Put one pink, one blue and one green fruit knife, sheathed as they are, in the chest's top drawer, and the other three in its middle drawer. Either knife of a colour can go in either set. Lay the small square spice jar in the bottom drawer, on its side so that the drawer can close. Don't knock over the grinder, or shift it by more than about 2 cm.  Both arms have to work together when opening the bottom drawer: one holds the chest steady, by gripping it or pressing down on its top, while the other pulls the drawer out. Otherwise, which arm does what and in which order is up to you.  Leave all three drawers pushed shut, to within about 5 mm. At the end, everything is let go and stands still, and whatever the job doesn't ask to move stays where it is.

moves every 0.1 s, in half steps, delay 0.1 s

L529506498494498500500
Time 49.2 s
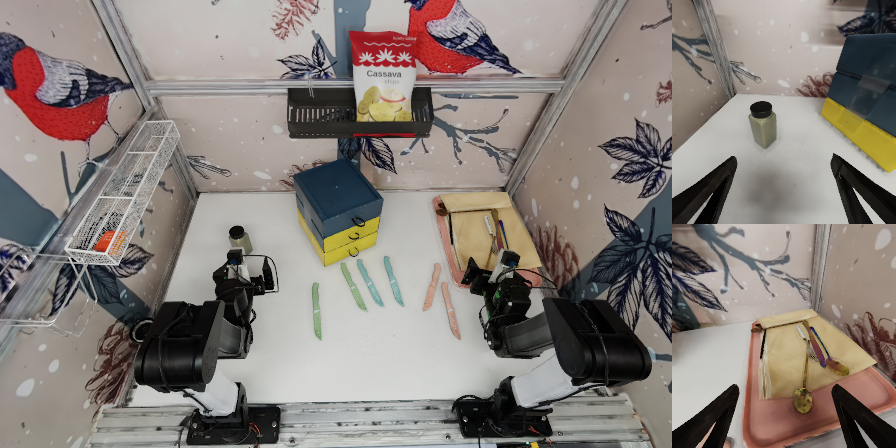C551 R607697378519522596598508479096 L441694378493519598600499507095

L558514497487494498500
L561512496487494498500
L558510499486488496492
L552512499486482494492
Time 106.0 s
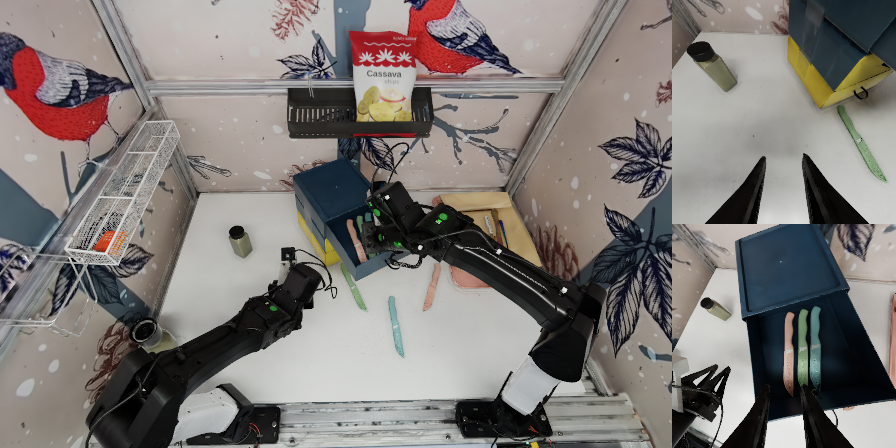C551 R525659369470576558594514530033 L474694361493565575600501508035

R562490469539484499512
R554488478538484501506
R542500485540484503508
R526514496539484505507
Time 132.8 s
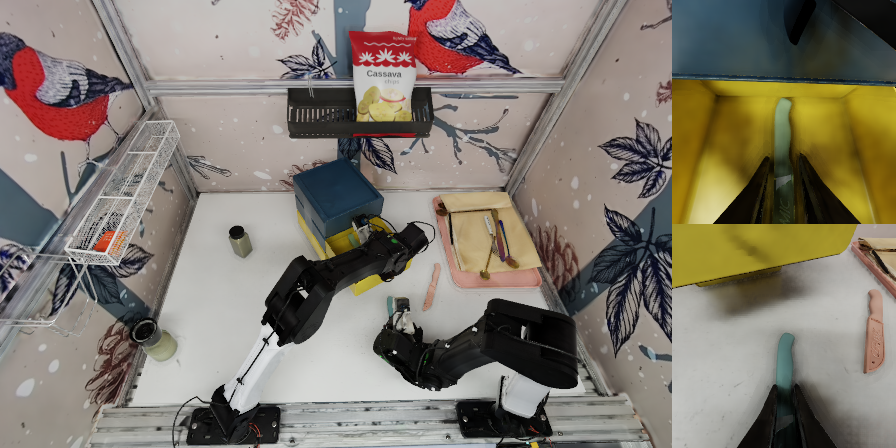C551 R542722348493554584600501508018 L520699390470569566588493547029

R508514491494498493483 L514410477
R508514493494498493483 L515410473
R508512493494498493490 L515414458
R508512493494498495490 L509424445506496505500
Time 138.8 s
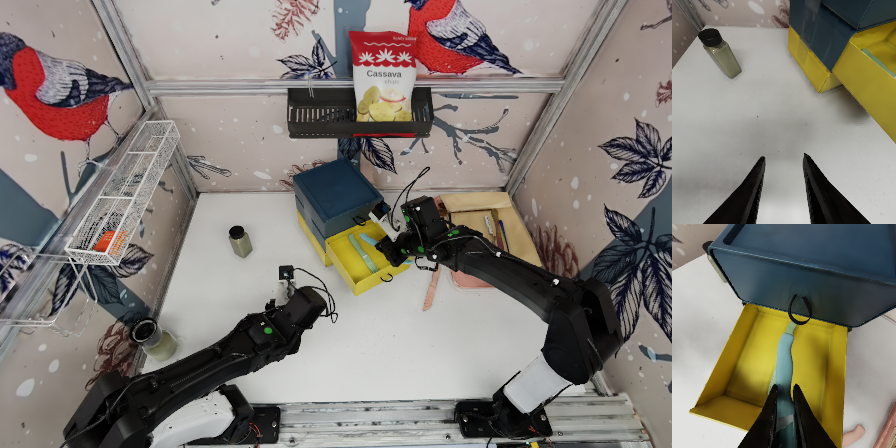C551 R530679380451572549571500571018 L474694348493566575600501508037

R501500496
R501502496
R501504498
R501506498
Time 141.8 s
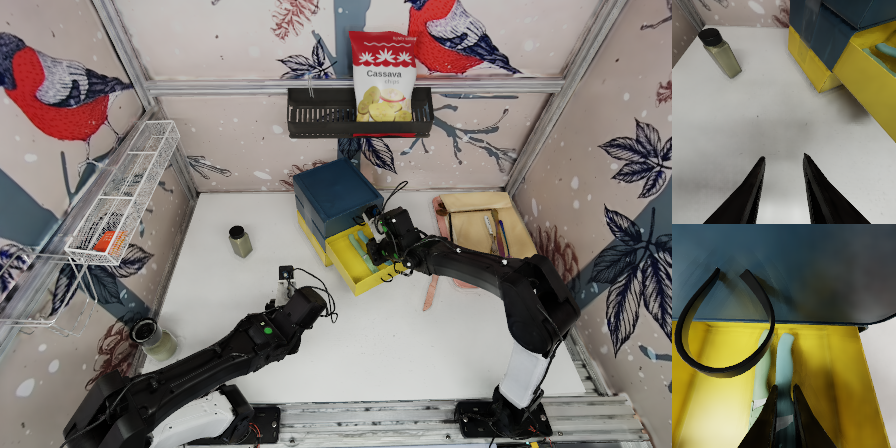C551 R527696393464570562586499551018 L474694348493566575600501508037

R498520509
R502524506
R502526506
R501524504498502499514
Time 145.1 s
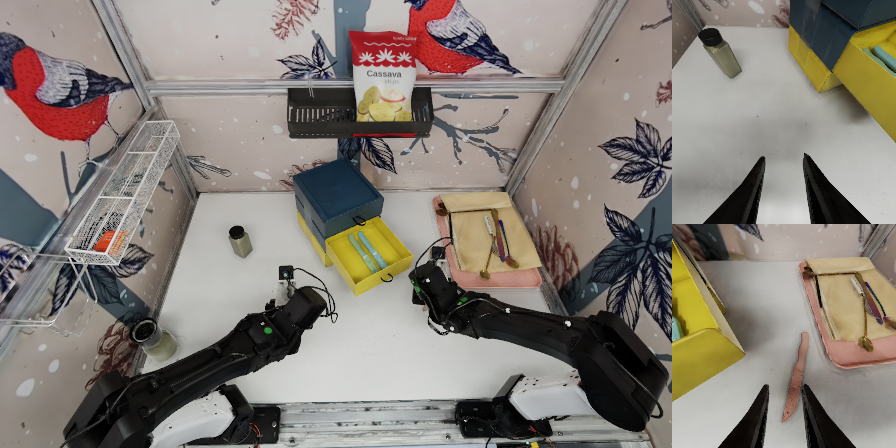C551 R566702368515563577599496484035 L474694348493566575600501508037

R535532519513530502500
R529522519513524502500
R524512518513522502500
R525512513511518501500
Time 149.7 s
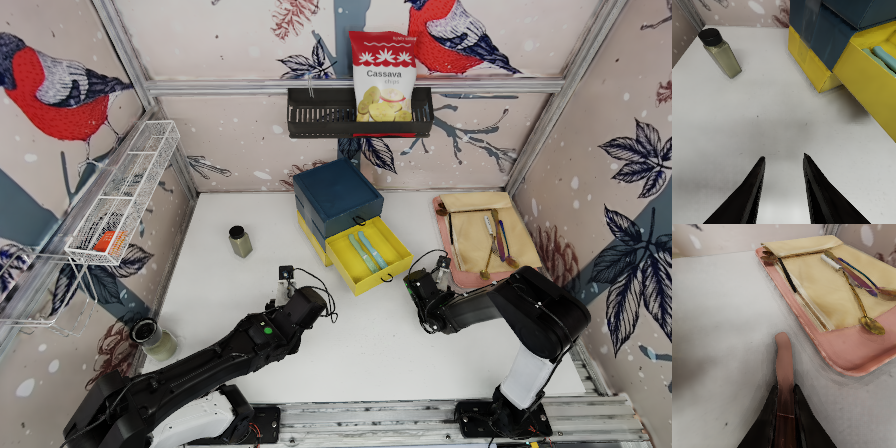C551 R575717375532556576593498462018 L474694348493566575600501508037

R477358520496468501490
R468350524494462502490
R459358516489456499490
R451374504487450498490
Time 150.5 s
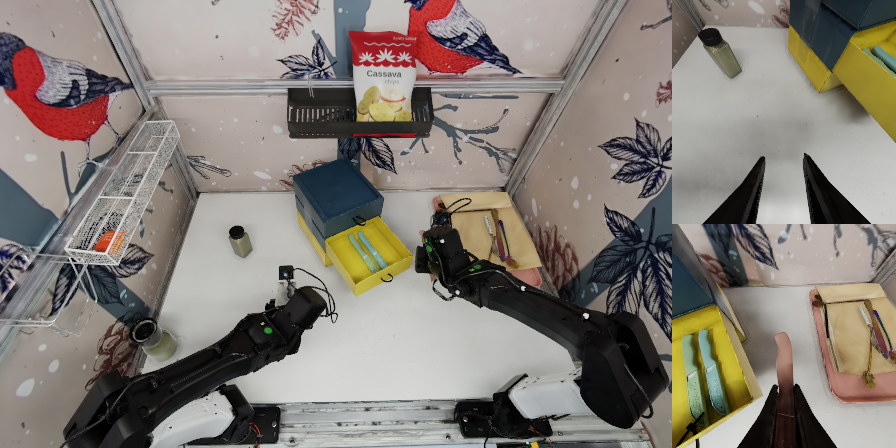C551 R561682380497564576600501503018 L474694348493566575600501508037

R432446476492462502490
R424458477495464504490
R418470478497466503490
R416474483497466505490
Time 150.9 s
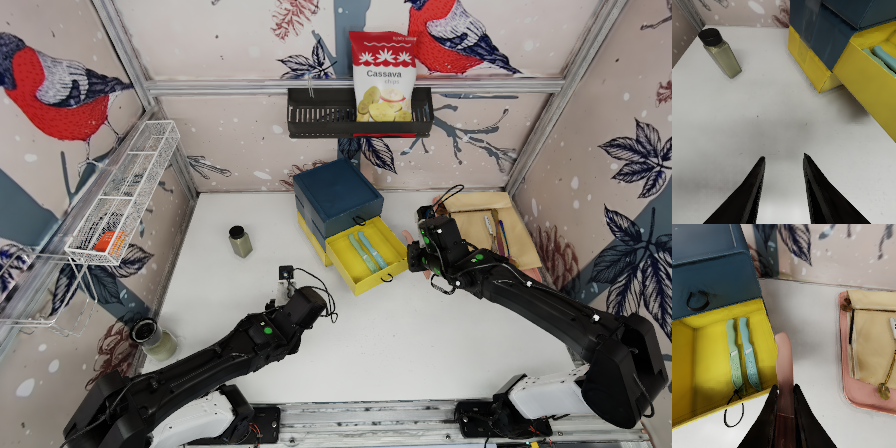C551 R549678376482569570597503523018 L474694348493566575600501508037

R411478489500468506490
R415478494500472508490
R416478498502476508490
R427474501505480509490
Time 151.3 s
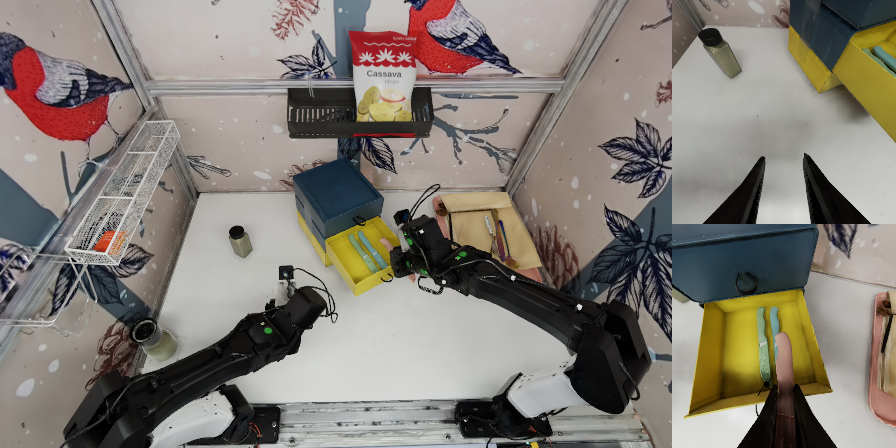C551 R537681373471573562592505538018 L474694348493566575600501508037

R439470506507484508490
R447466512509488510490
R452462514509492510490
R456462515511492509490
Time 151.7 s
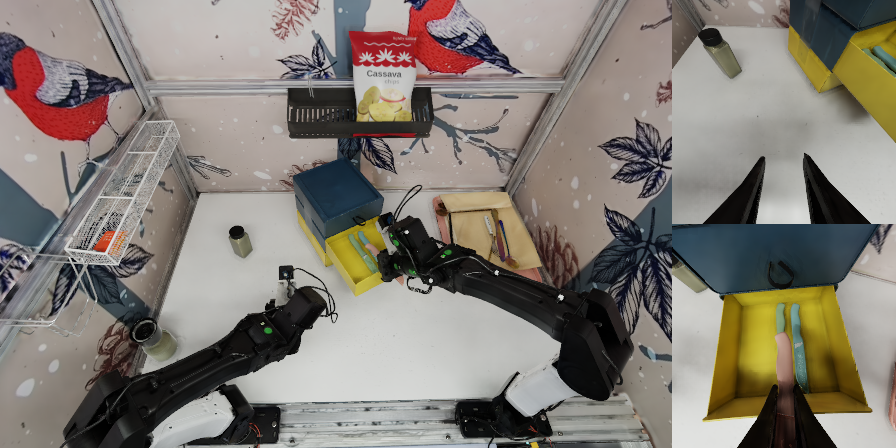C551 R530683373467575558590506544018 L474694348493566575600501508037

R460460514511494509490
R462460513511494509490
R463460515512496511490
R465460515512496511490
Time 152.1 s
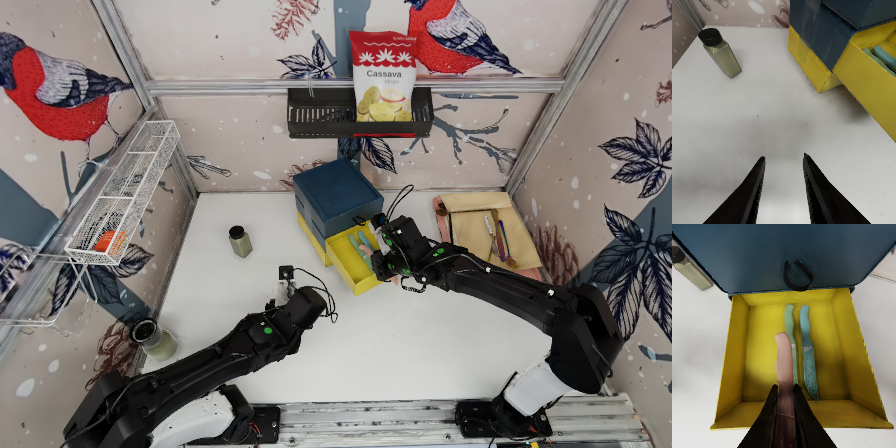C551 R527684373465575556588506546018 L474694348493566575600501508037

R467460514512496511490
R471456515512496511490
R475454514512498511490
R479454515513498509490
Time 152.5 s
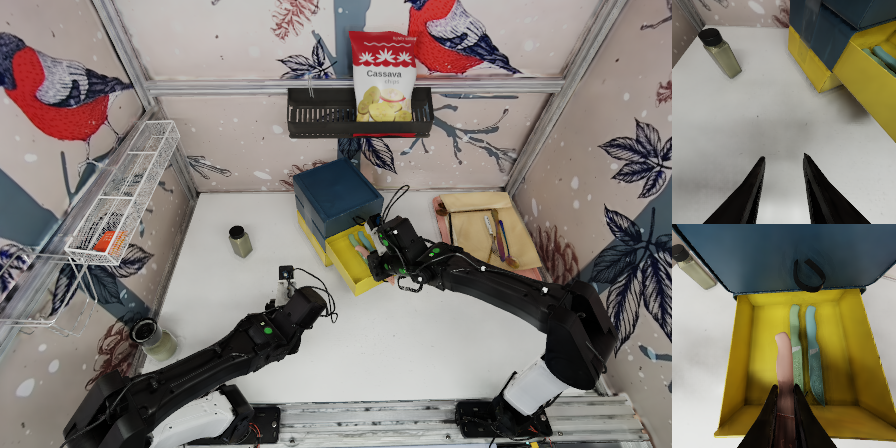C551 R525685373464575555588507548018 L474694348493566575600501508037

R479456515513500509490
R481456514511500509490
R481456514511500509490
R485462513511500507490
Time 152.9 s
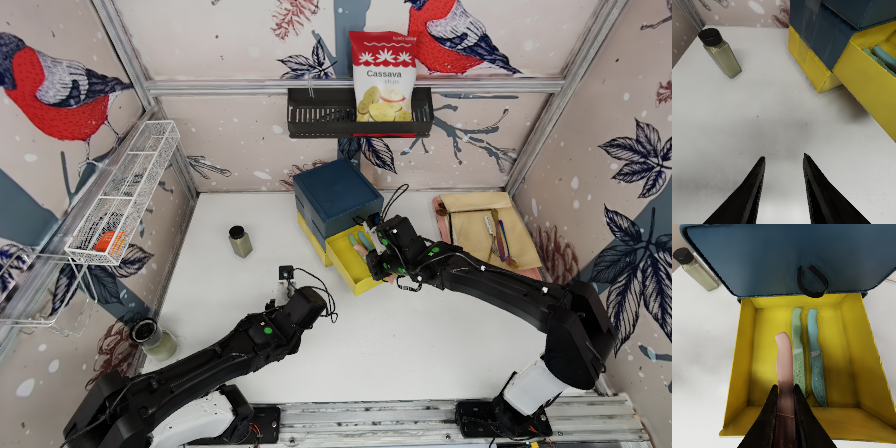C551 R524682374462573556587508549018 L474694348493566575600501508037

R492476509508500506490
R499488502
R502494501
R504496501
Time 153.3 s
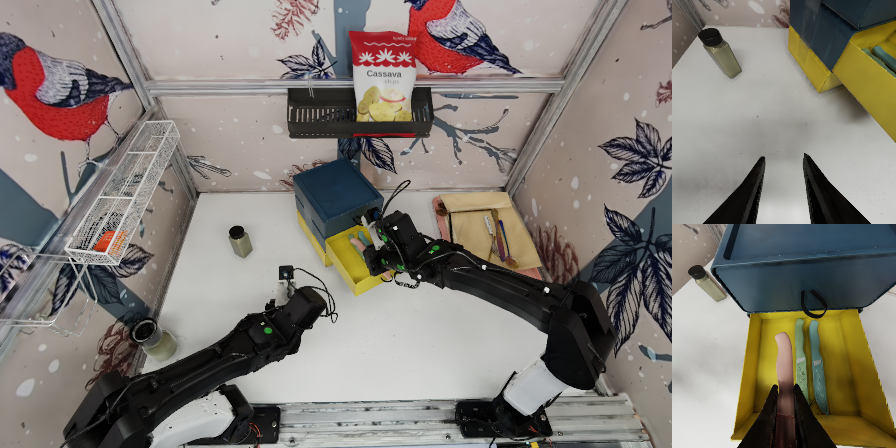C551 R522680375460571558587509549018 L474694348493566575600501508037

R504496499
R504498499
R504498499
R504498499
R503498497
R503498497
hold
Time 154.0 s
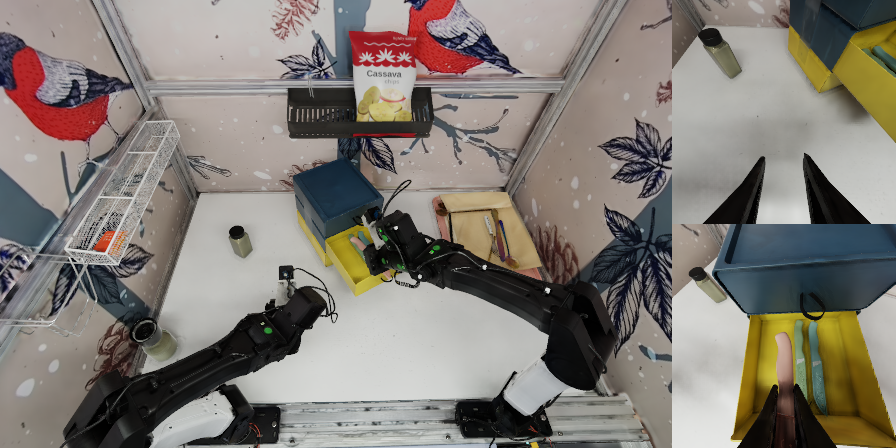C551 R522679375460570559587508549018 L474694348493566575600501508037

R502504499
R502508499
R502508499
R502508499
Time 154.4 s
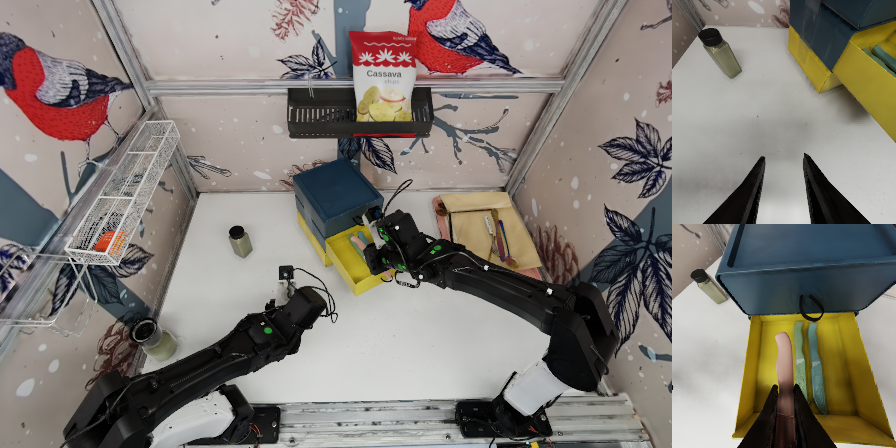C551 R522679375460570559587508549018 L474694348493566575600501508037

R502504499
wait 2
R494512508498500499490
R488524516
R476540532495500497490
R466556546493498496490
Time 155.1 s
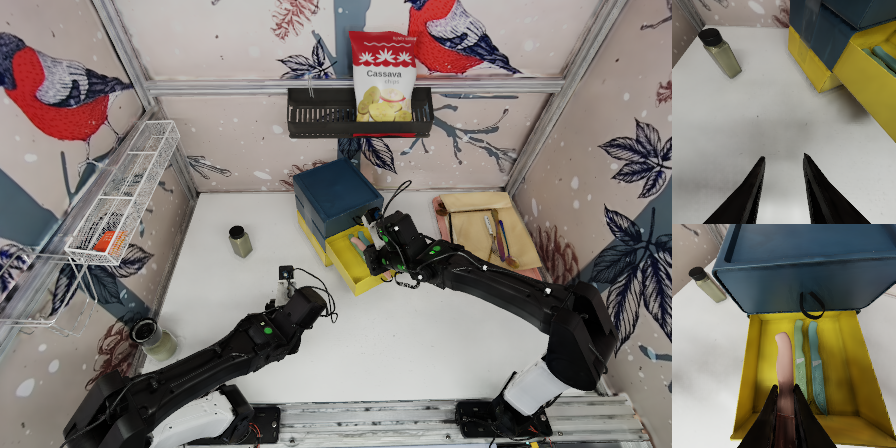C551 R522681375461571558587508549018 L474694348493566575600501508037

R460548556493498498490
R460528562
R463514557
R465514550504498507490
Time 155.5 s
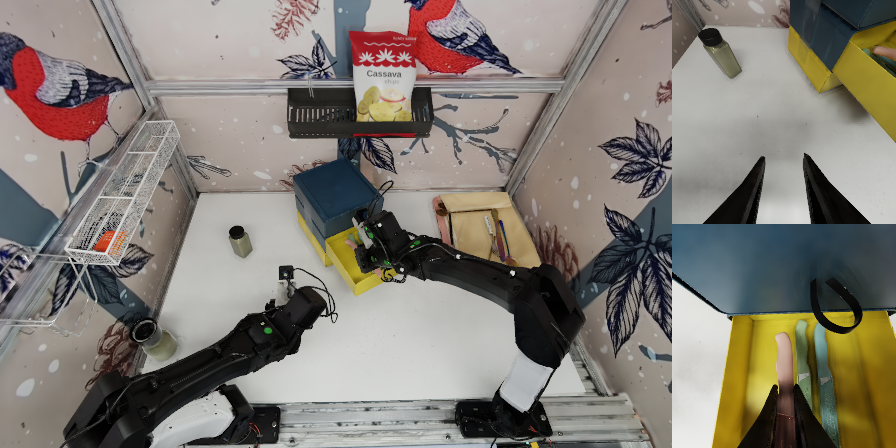C551 R517689383463574556587507548018 L474694348493566575600501508037

R476530530506498507490
R482542518506498507490
R488548510506498507490
R492554507506498505490
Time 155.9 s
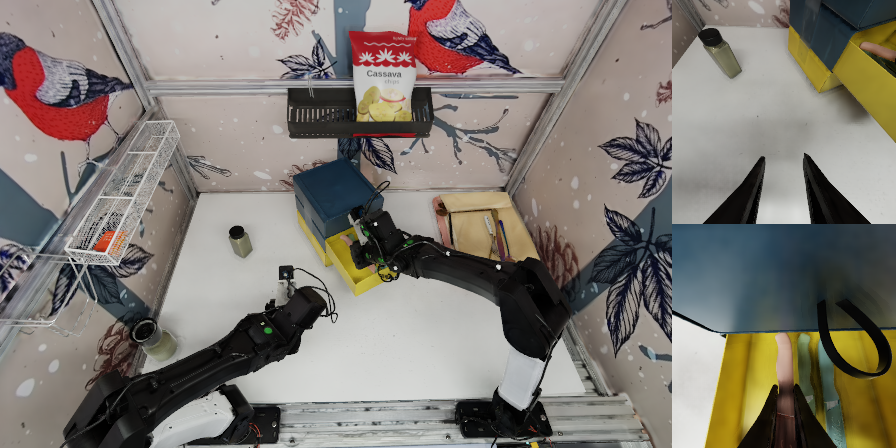C551 R515693386461571559587507549018 L474694348493566575600501508037

R490540509
R490526509
R490512509
R493512506
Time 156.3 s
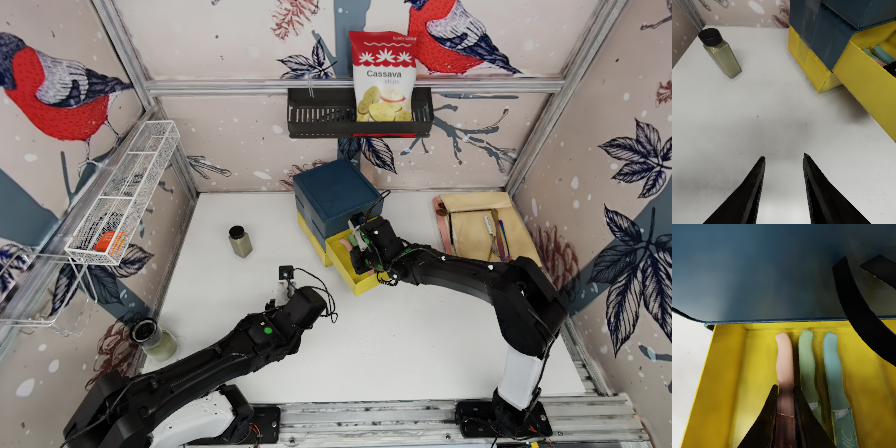C551 R515696387460569560587508549018 L474694348493566575600501508037

R497518503
R496520501
R498520501496498499514
R499516498496498499511
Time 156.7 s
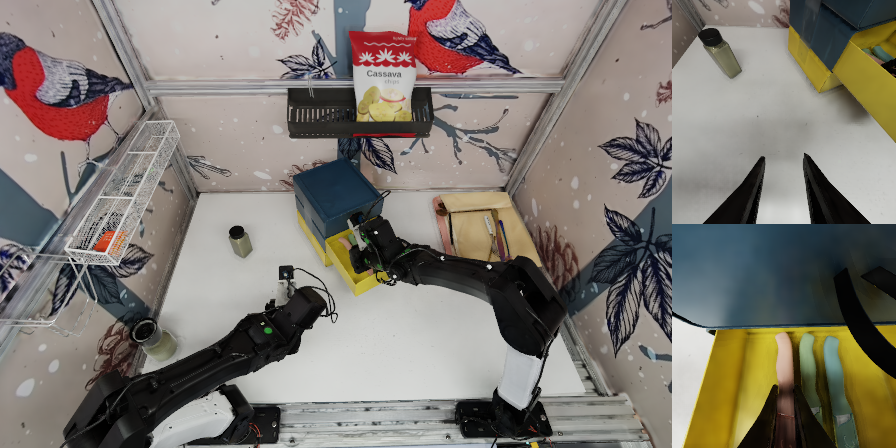C551 R514697387460569560587508549019 L474694348493566575600501508037

R500506500498500501510
hold
hold
hold
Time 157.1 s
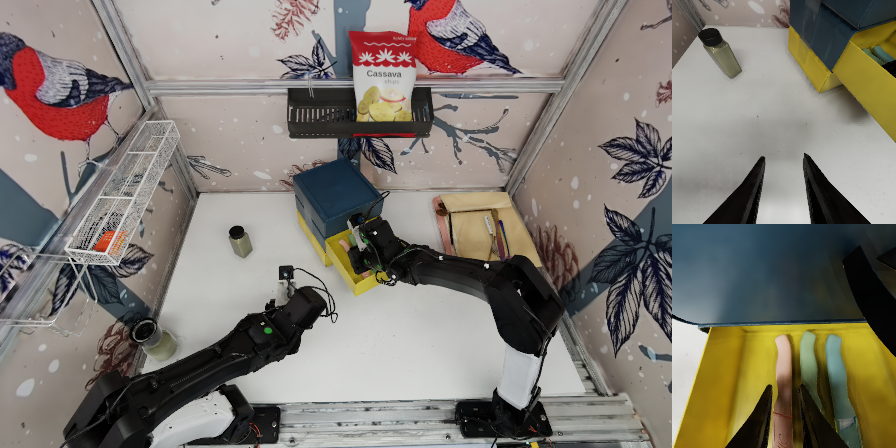C551 R514698387459569560587508550029 L474694348493566575600501508037

R502482493
R507464488498500499500
R517426472
R523384458
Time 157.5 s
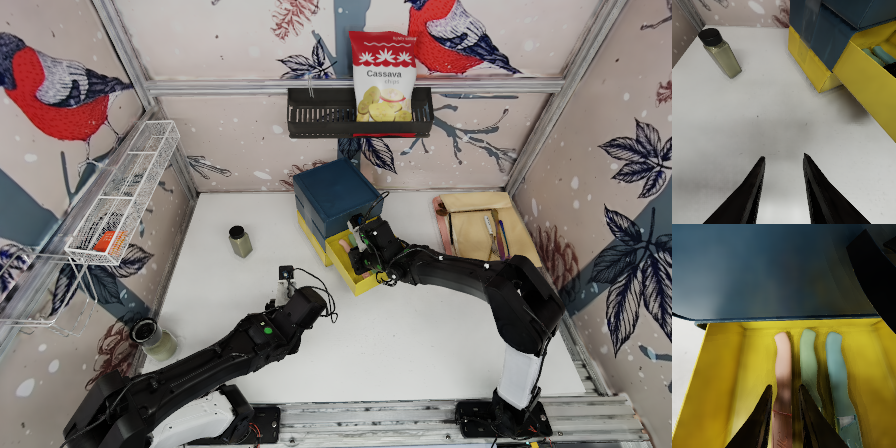C551 R516699386461572558587507549029 L474694348493566575600501508037

R535354435513500509500
R548350417523500514500
R560402407526502511510
R567454415527504507510
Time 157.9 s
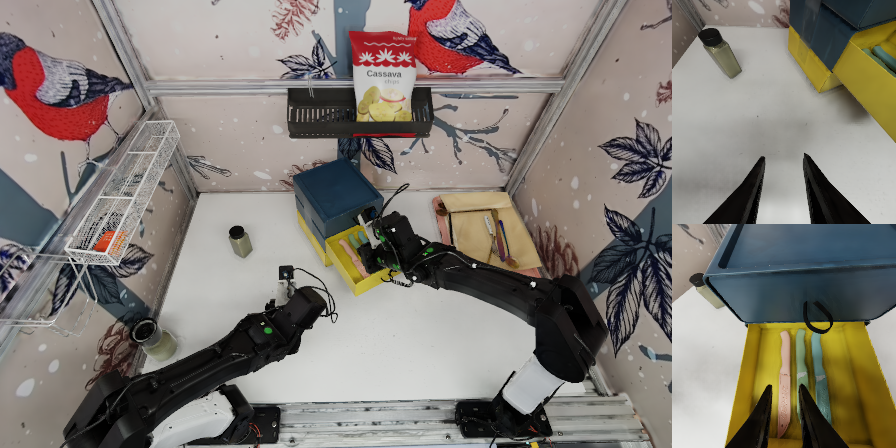C551 R522678374456564563585508552033 L474694348493566575600501508037

R566482434529506506505
R548482458525506507500
R539482472533504511514
R537492478538504514514
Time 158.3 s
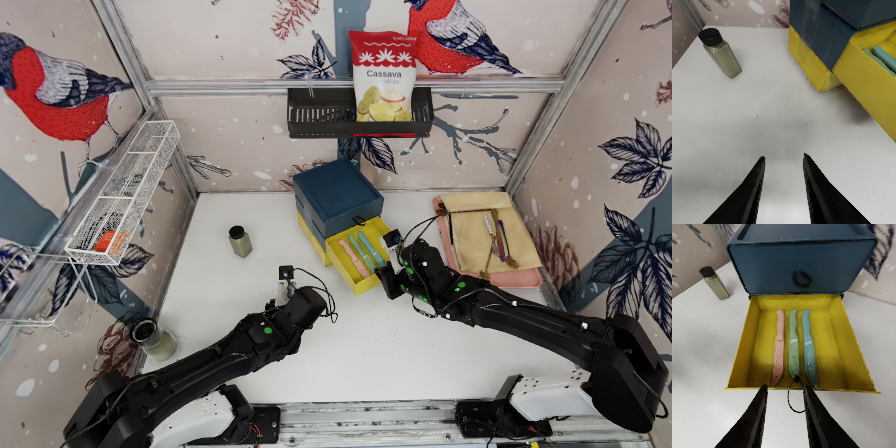C551 R532681364456558569586505551045 L474694348493566575600501508037

R544510472537504512507
R532498482533504513500
R512484498532504516500
R500478508530502516500
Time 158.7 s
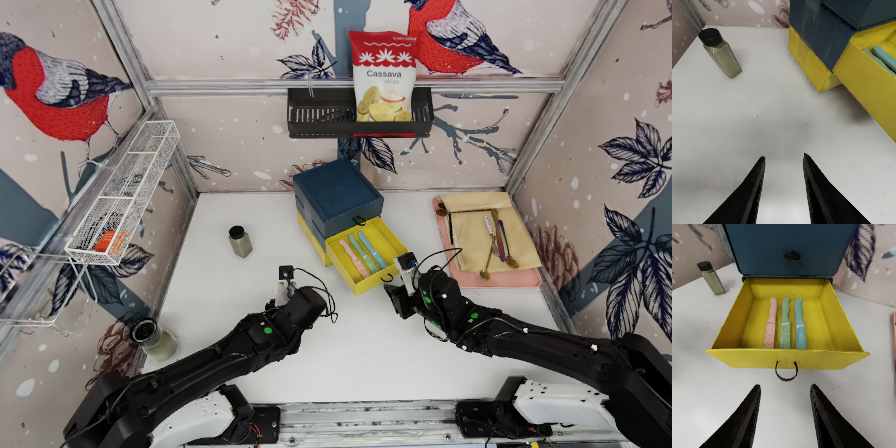C551 R539690358455550575586501551052 L474694348493566575600501508037

R498488509525502513500
R498494509519502509500
R498492509517504507500
R498488509515504508500
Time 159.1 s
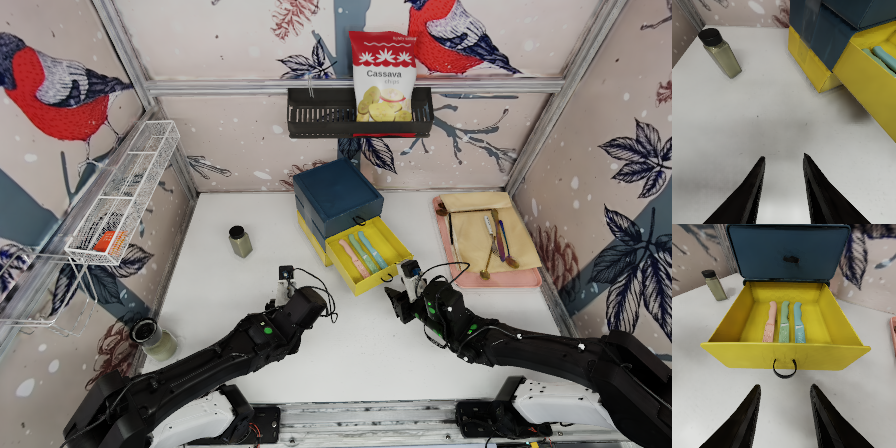C551 R539693359454543577586500551052 L474694348493566575600501508037

R500490506515504508500
R499494504512502507500
R499496504512502505500
R499492504510502505500
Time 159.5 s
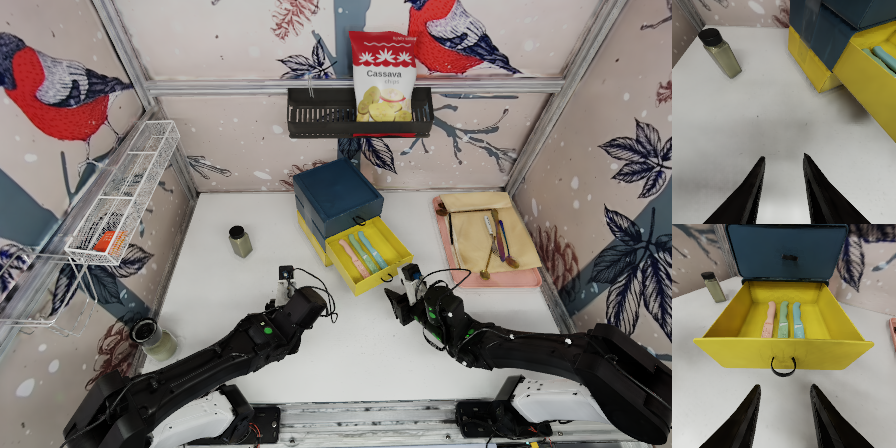C551 R540695359453540579586500551052 L474694348493566575600501508037

R499486504510502505500
R499482504507502504500
R499482504507502504500
R501486504505502503500
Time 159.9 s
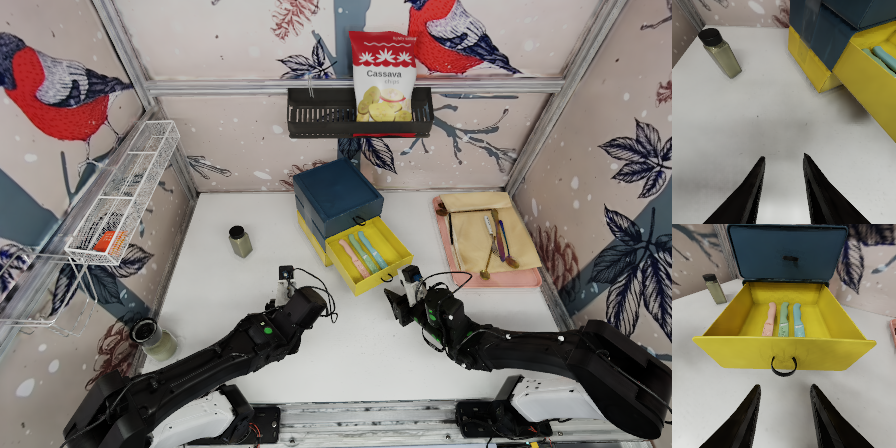C551 R539695359453538579586500551052 L474694348493566575600501508037

R501486504505502503500
R501490502
R501492502
R501494502
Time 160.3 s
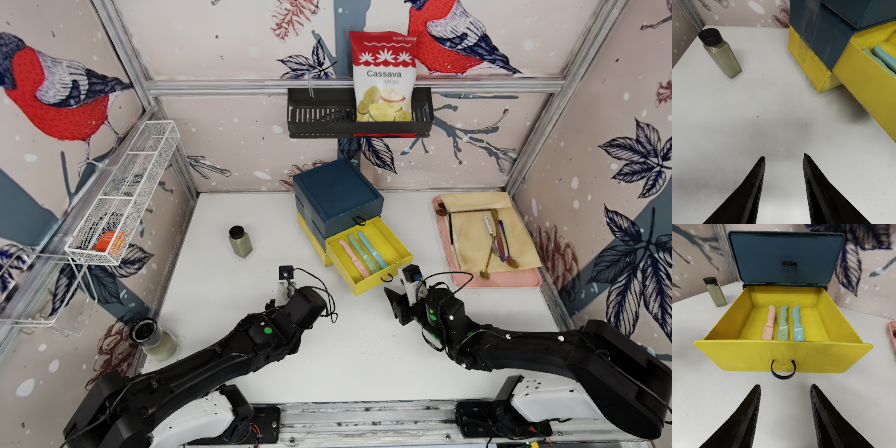C551 R539694359453537580586499551052 L474694348493566575600501508037

R500494500
R499496498
R499496498
hold
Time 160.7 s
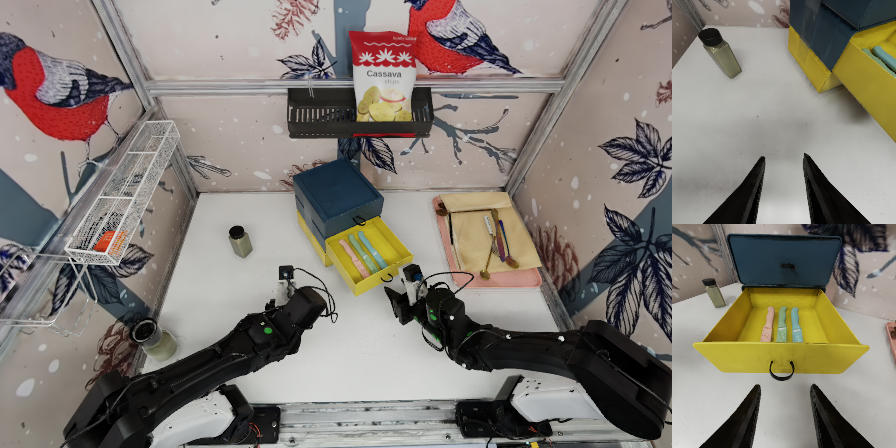C551 R539693359453536581586499550052 L474694348493566575600501508037

hold
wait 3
R496504507
R490504516
R477506536
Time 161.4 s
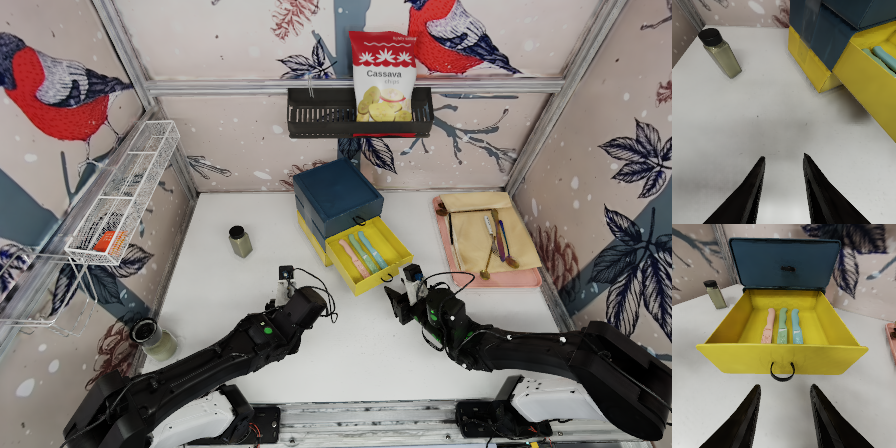C551 R539694359453536581586499550052 L474694348493566575600501508037

R466502554
R453492573
R449484582506500505500
R455484568504498505500
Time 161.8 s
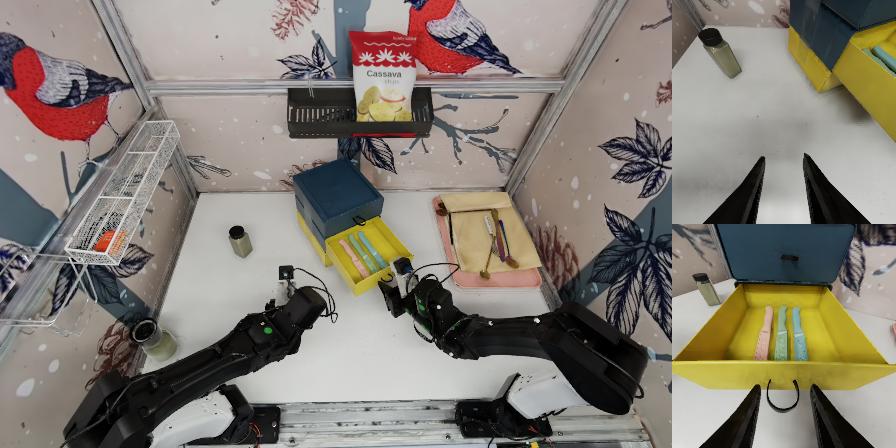C551 R534696368455538581587498549052 L474694348493566575600501508037

R456484569504498505500
R455486574504496505500
R453490579504498505500
R451492581
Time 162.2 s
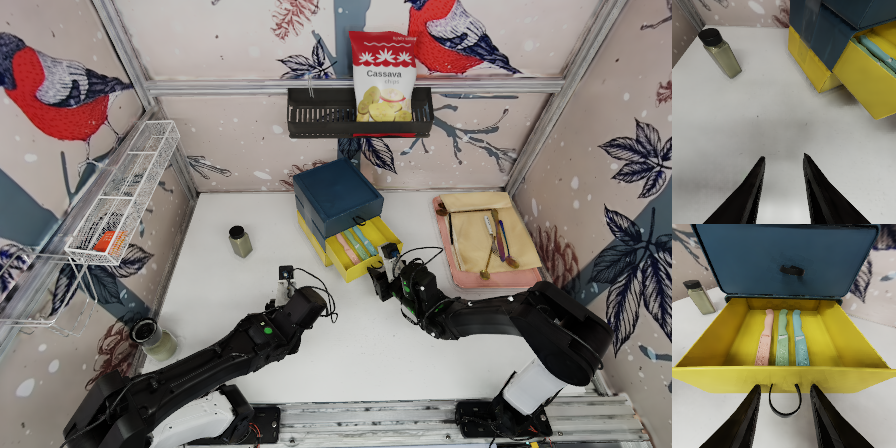C551 R528695379455537581587498549052 L474694348493566575600501508037

R451492581
R453494581
R456498578 L511480517500504500500
R458504575 L525458534502508499500
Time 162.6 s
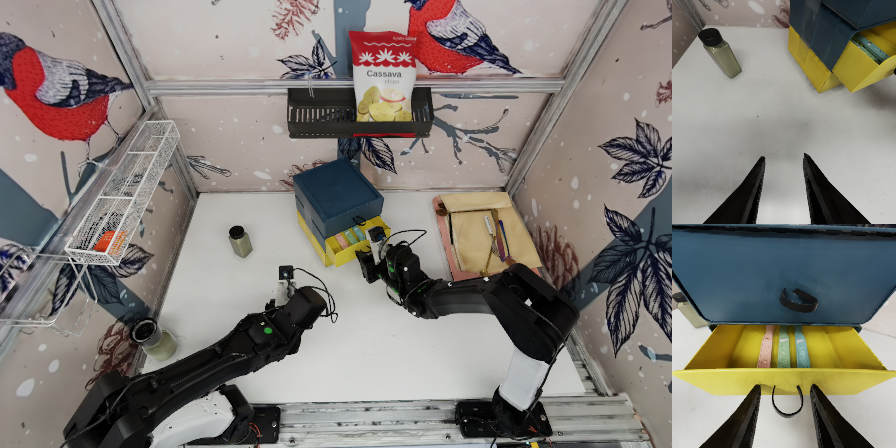C551 R520694391454535582587499549052 L474694349493566575600501508037

R468508560 L530452537502510499500
R478510544 L532444543502514499500
R486512529 L532446545498516501500
R489514526 L534442552498518501500
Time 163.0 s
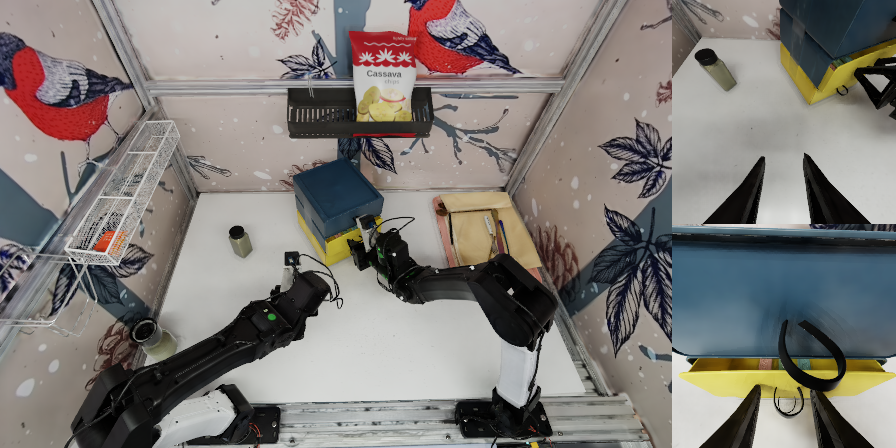C551 R516693397454534582587499549052 L478685356497564577600500505037

R490514524 L530454539498516501500
R493514519 L530458539499518502500
R496514514 L530458543497520503500
R497514511 L534448557497520503500
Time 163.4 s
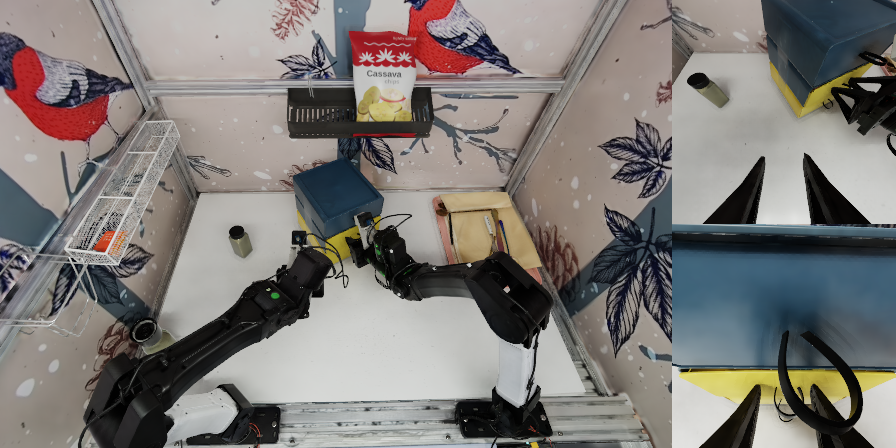C551 R515693399454534582587499549052 L483677363501564577600500498037

R497514511 L528456546499518502500
R497514511 L530460545499520502495
R498512509 L529466550497522503495
R499510504 L532458564496522501500
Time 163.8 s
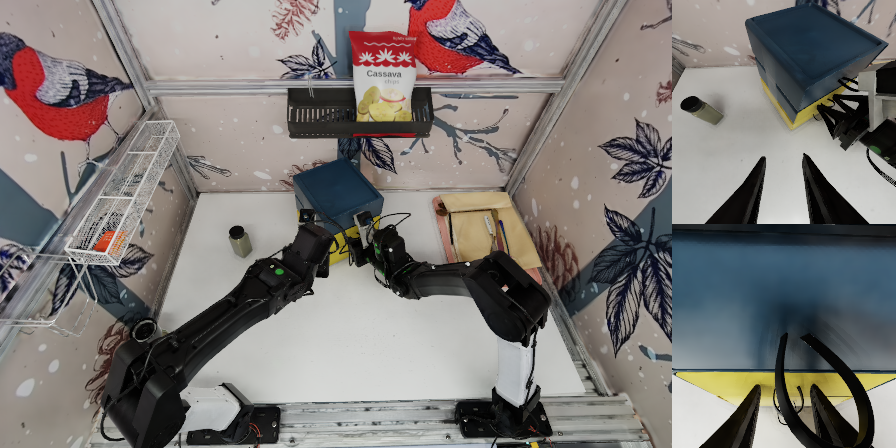C551 R515694400454535581587499549052 L487669372506564577600500492033

R498504501 L528464550498520501500
L530466552500522500500
L531472555498524501500
L534468571498524501500
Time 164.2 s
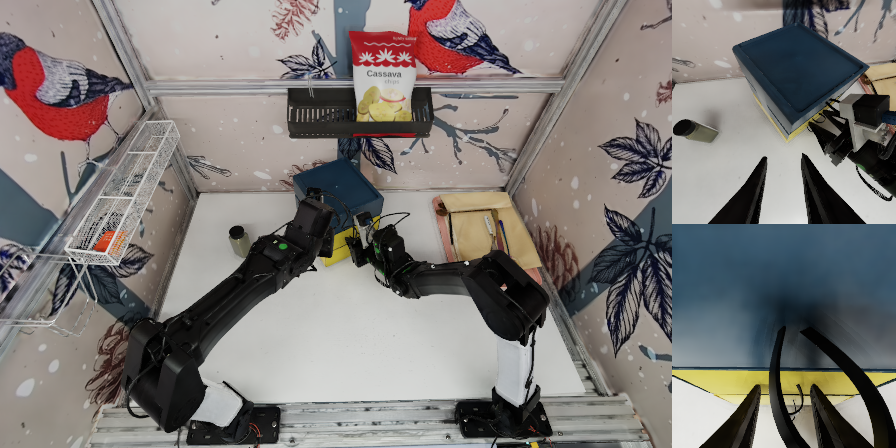C551 R515695400454536581587499550052 L491663382512564576599500484033

L527476557500522500500
R502498493 L530482558500524500495
R508498485 L533488561500524500495
R513498480 L539484580500526500500
